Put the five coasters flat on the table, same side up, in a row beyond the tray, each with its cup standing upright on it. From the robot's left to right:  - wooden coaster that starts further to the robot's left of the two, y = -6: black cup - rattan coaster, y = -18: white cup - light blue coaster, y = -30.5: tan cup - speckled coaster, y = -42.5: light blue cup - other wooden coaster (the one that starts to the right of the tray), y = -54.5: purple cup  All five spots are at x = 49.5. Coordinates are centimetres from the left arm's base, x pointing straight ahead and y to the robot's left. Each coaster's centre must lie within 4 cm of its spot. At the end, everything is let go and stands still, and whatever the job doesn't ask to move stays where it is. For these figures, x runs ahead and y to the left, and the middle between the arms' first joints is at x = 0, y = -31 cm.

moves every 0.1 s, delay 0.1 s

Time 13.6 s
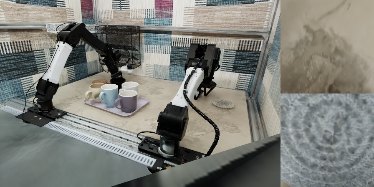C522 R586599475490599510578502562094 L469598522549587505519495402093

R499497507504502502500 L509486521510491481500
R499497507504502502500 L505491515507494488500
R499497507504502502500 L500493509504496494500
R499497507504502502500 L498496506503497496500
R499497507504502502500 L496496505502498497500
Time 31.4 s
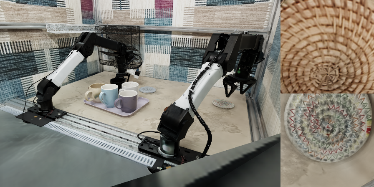C522 R614582442494599510592501540094 L474598523512599497485499401094

hold
hold
hold
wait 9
R501513500497500499500 L488484504502500499500
R501525499495500497500 L477469509503500498500
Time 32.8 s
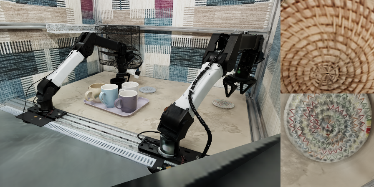C522 R615582442495599510592500540094 L474599522512599497485499401094

R500537498493500497500 L476445505503499498500
R500540499494500497500 L478423503504497497500
R505526502498500495500 L477427496505490496500
R508519503500501495500 L474439489506484496500
R507512502501501496500 L460461480504475497500
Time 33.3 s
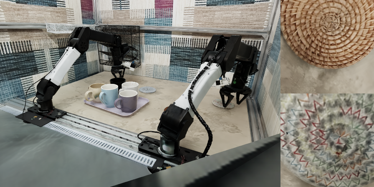C522 R613596441495600503591504541094 L465582521514599499492500400094

R505509502501501497500 L453478481503467498500
R503505500 L446488485504459498500
R502502500 L444490488506455498500
L441491487507451498500
L439491486507448498500
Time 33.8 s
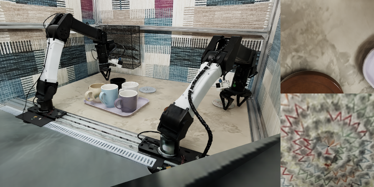C522 R615599442497600504591501541094 L442580508510599501538497407094

R499500498 L442498487505450500500
R499500497 L446506488502453502500
R499500498 L466505497503468501500
R499498499 L483501503503481501500
R500497500 L496494509505491500500
